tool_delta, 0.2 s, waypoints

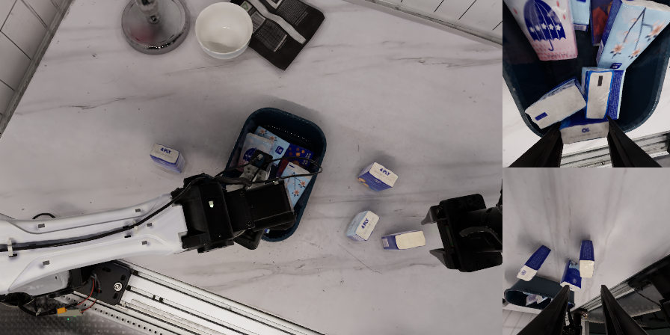R 298 624 23, -19 98 -3, 19 0 -98, 42. L -15 681 60, 17 98 10, 89 -11 -44, 54. Camera 751, 0 98 22, 100 0 0

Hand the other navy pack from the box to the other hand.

R485490492518495491506 L501501486500500500482
